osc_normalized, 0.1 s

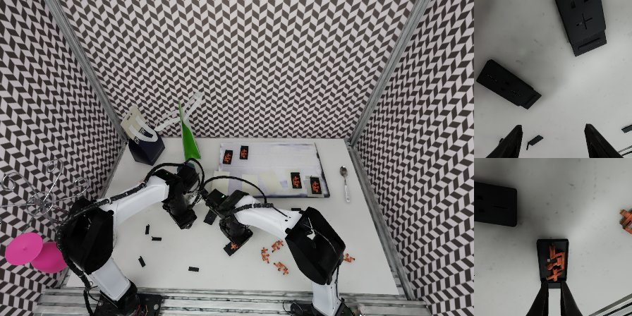R 214 -24 53, 0 0 -100, -71 -71 0, 9. L 270 174 67, -1 1 -100, -70 -72 0, 65. Camera -102 -61 881, 64 5 -77, 6 -100 -2

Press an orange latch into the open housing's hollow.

[-0.001, -0.002, -0.028, 0.000, 0.000, 0.000, 0.80, 0.000, 0.000, 0.000, 0.000, 0.000, 0.000, -0.39]
